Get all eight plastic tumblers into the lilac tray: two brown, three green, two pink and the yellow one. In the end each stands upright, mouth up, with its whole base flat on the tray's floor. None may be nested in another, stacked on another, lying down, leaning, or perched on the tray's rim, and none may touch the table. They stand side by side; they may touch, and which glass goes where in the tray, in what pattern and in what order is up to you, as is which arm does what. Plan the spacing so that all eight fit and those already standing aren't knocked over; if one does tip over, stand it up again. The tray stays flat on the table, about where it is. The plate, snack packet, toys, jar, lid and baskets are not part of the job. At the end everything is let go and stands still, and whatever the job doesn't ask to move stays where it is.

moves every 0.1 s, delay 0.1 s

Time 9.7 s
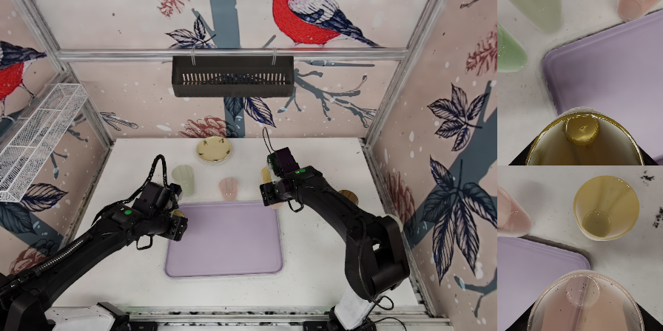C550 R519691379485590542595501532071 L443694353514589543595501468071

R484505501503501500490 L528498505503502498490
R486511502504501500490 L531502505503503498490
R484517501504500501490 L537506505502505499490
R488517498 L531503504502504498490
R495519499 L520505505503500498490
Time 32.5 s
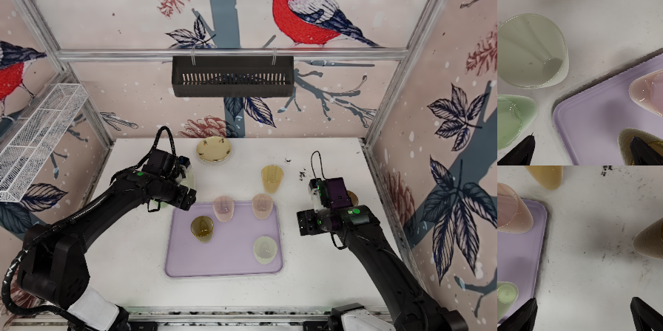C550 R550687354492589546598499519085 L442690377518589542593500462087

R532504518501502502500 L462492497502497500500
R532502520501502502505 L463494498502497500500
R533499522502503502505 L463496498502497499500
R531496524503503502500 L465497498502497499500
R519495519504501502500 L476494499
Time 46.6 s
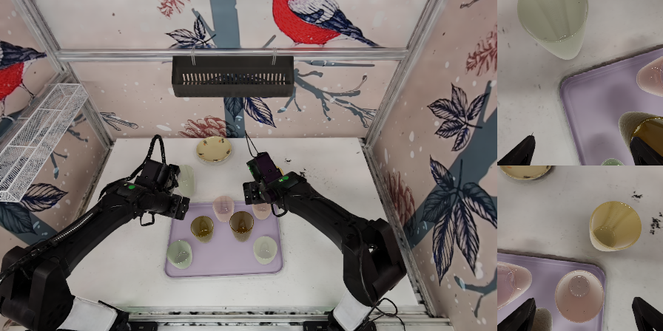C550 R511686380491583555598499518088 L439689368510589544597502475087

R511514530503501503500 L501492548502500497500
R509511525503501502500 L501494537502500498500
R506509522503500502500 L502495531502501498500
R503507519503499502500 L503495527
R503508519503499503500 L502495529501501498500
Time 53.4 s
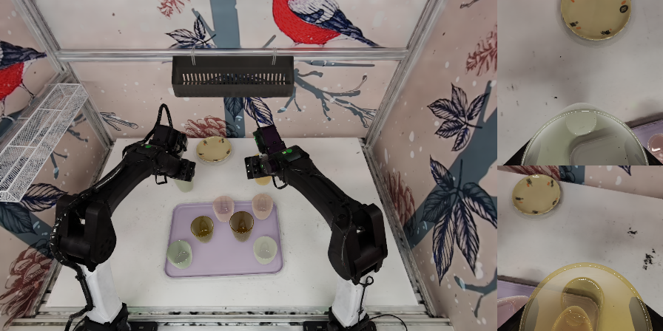C550 R509675395485580558597500525083 L440688400511588546598500479077

R489480462502501500490 L501484477499498500490
R491480462502501500490 L501487475499497500490
R488481456502501500490 L501487472499497501490
R491483463 L502487475
R492482463502501500490 L502486476
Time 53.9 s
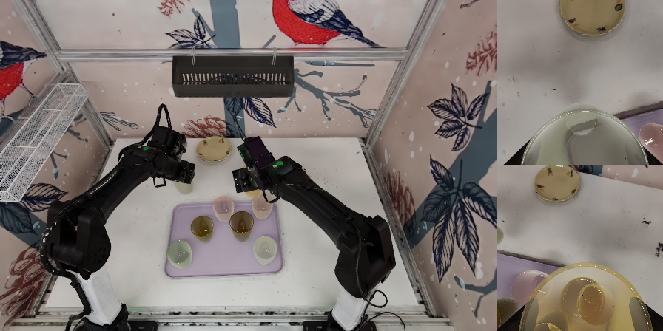C550 R500671381482580557595500530083 L441685395510588546598499479077

R493483463 L501488475
R490484457501501500490 L500490472
R494485464 L500490476
R496485464502502500490 L501490476500497500490
R496484464502502499490 L501491476
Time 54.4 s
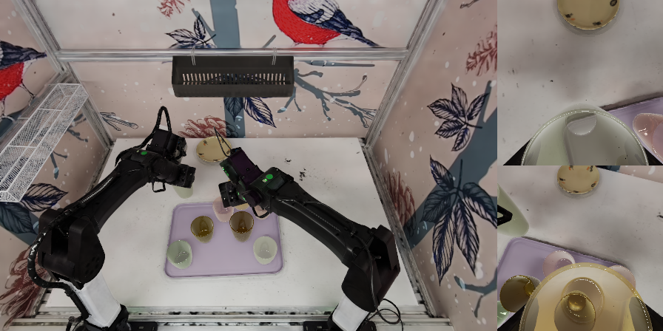C550 R492668368479580556594501534083 L442682390510588547598500480077

R491484457 L501493473
R495485465 L500492477
R497483467502502500490 L500494477
R497479467503503501490 L500497477
R492475462504502502490 L501499474
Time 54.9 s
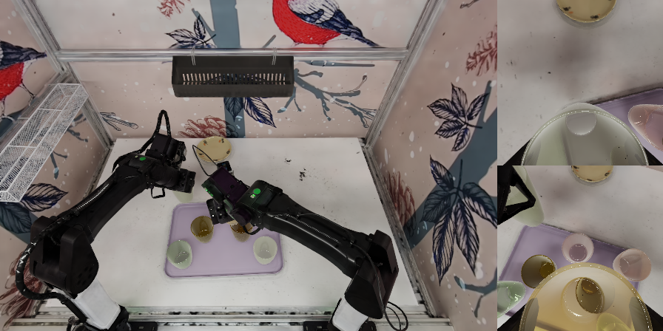C550 R485668354480582554593499537083 L443682383510588546598499481077

R494475468504502503490 L501497480501497501490
R497485472504502503490 L501498484502497500490
R499497474504503502490 L500501486502497500490
R496506469504502501490 L499506483502497500490
R499519475503501501490 L500508485502497500490
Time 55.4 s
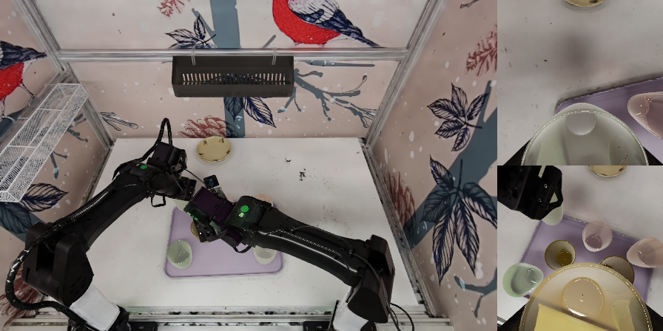C550 R478668342477581554591499541083 L444685378509589544598500482077

R502526487504501502490 L501507489503497500490
R506530497504502503490 L501506492504497500490
R504515500505502505490 L500502494504498500490
R501512502506501507490 L500502495504498499490
R499514503506500507490 L500503496504498499490
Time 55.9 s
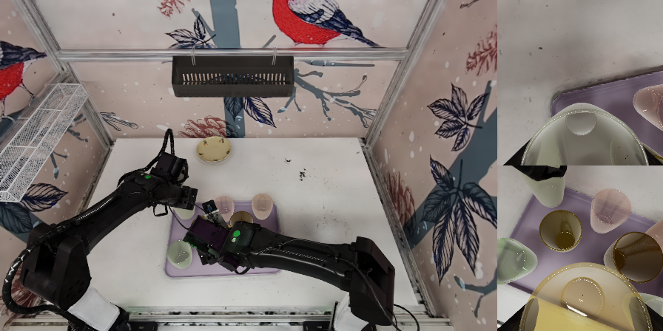C550 R478684336479583551590496543083 L444692375508590543599500483077

R501523502505500506490 L500506496504498499490
R500517502505500505490 L500504496504498500490
R499514503505500505490 L500502496504498500490
R498511504504500505490 L500501497504498500490
R499513504504500503490 L500502497503498500490
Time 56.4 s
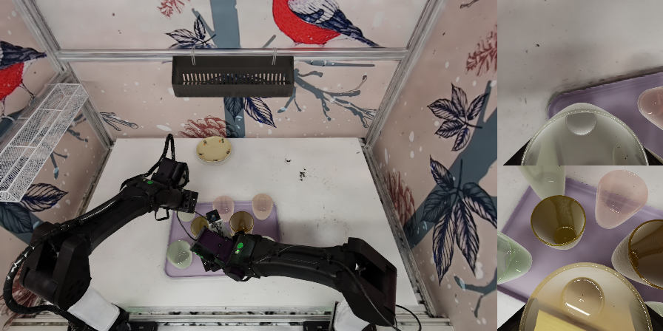C550 R478695336474581553590500544083 L444696375508589545599500483077

R501514503503501502490 L500502496
R501510502 L500500496
R502509501 L500501495
R503507501 L499501495
R504508501 L499502494
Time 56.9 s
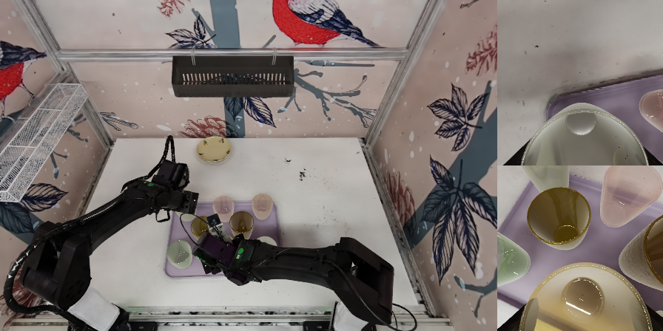C550 R477700336473580554590501544083 L444697376508588546599499484077

R505510501 L499502494
R505510501 L499503494
R505509501 L499502495
R505508501 L499502495
R505505500 L499502495
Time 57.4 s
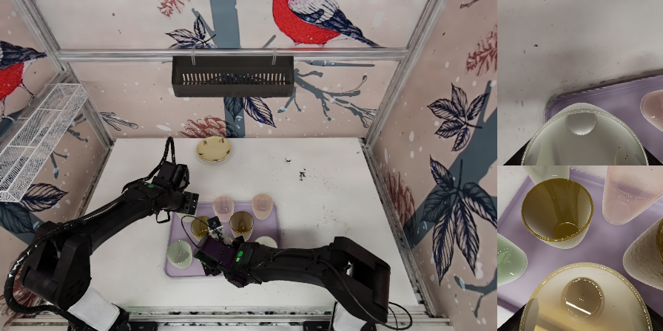C550 R477703336472579554590501544083 L444698376508588546599499484077

R505503500 L499502494
R506502500 L499502494
R507502500 L499502494
R507502500 L499502494
R507502500 L499500494
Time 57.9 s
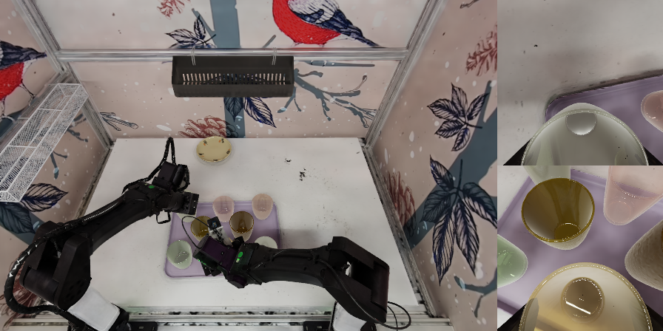C550 R476704337471579555590502544083 L444699376508588547599500484077

R507502500 L499501495
R507502499 L499501495
R507502499 L499501496
R506502499 L499501496
R506502498 L499501496
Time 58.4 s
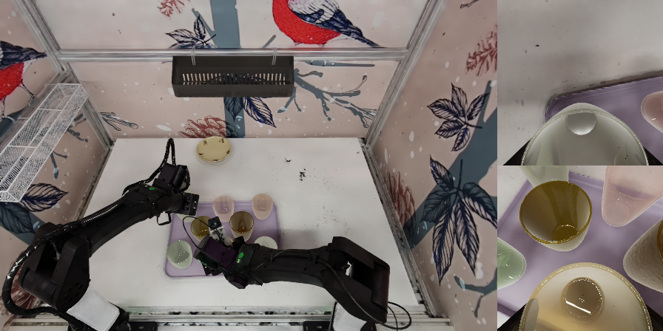C550 R477704337472578556590502544083 L444699375507587548599500485077

R505502498 L499501496
R504502498 L499501497
R503502499 L499501498
R502502499
hold
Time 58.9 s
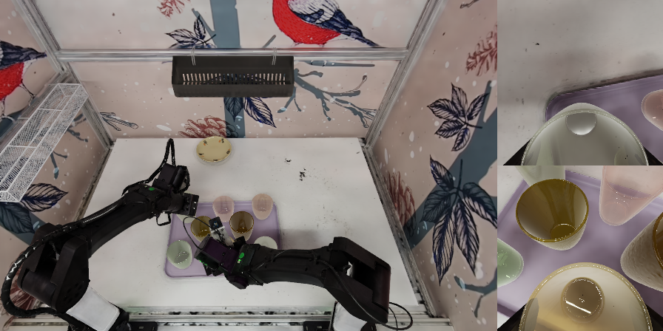C550 R477704337473578556590501543083 L444699375507588548599500485077

hold
R500501499500499499514 L500501499499501500515
R500501499500499499509 L500500499499501500515
R500501499500500499508 L500500499499500500513
R496497502 L501498502
R492494504501500504500 L502497505
